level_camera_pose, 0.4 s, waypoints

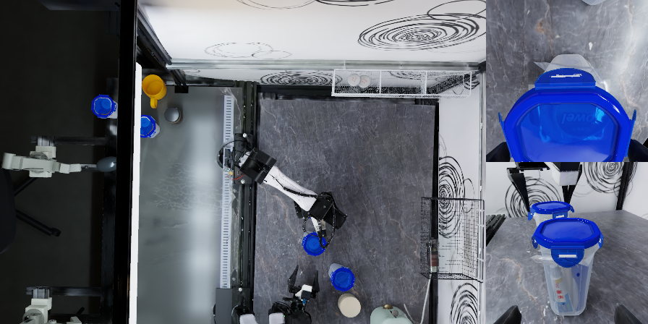R 217 1895 -375, 24 6 97, 97 1 -24, 73. L 237 1864 -123, 4 100 -2, -97 3 -24, 94. Camera 2016, -1 100 2, 100 1 0
R554974156524506597597501476073 L559966219504600498403503476094

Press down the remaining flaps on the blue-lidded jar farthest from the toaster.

R554974156524506597597501476072 L559969219501600500403501476095
